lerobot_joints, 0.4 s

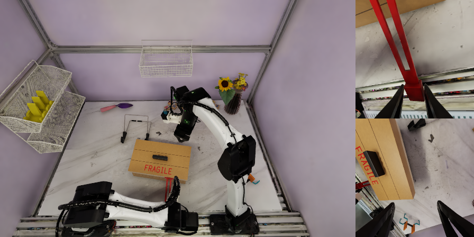R joints 27 112 116 -86 -5 -40, 335 -100 210, 6 14 -99, 93 -37 0, 80. L joints -92 113 75 -60 -19 -74, 42 -20 37, 33 11 -94, -29 -93 -21, 35. Camera -125 -61 881, 63 -2 -77, -2 -100 0
{"right_j1.pos": 27.4, "right_j2.pos": 112.4, "right_j3.pos": 116.0, "right_j4.pos": -86.0, "right_j5.pos": -5.2, "right_j6.pos": -40.1, "right_grip.pos": 87, "left_j1.pos": -91.7, "left_j2.pos": 113.2, "left_j3.pos": 75.0, "left_j4.pos": -59.9, "left_j5.pos": -18.6, "left_j6.pos": -73.6, "left_grip.pos": 38}

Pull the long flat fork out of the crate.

{"right_j1.pos": 27.4, "right_j2.pos": 112.4, "right_j3.pos": 116.0, "right_j4.pos": -86.0, "right_j5.pos": -5.2, "right_j6.pos": -40.1, "right_grip.pos": 86, "left_j1.pos": -88.2, "left_j2.pos": 116.8, "left_j3.pos": 76.1, "left_j4.pos": -52.2, "left_j5.pos": -20.8, "left_j6.pos": -64.7, "left_grip.pos": 55}
